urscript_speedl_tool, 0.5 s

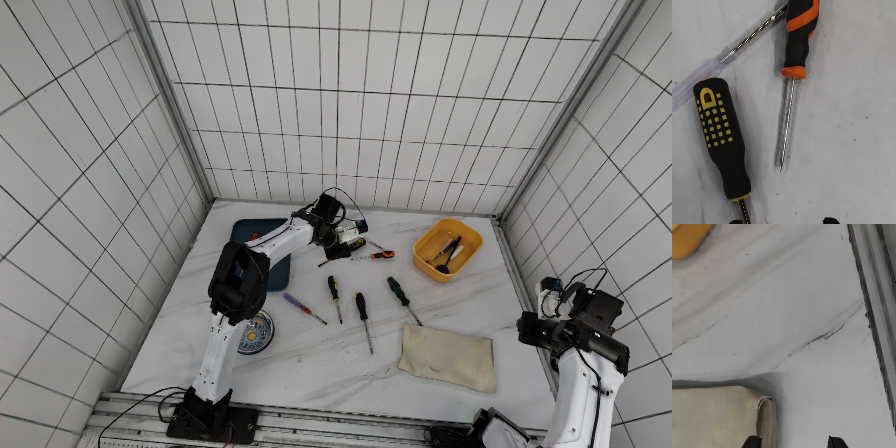R 461 682 298, 14 83 54, 97 1 -26, 30. L 43 773 585, 50 83 25, 28 12 -95, 35. Camera 857, 1 74 67, 100 -2 0

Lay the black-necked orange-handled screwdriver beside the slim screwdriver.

speedl(in_tool([0.000, 0.000, 0.000, 0.00, 0.00, 0.00]), a=5) # right
rq_move(172) # right
speedl(in_tool([0.019, 0.007, 0.019, -0.03, 0.05, 0.11]), a=5) # left
rq_move(156) # left
